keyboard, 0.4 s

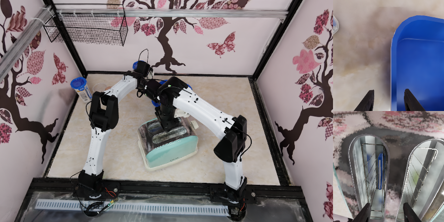R -9 679 395, -8 100 2, 40 5 -92, 44. L -86 819 720, 34 85 40, 93 -24 -26, 41. Camera 890, -1 82 57, 100 1 0

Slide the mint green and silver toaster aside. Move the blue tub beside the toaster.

R> f21 s1 k2 l2 x5 L> d4 f21 w5 x3
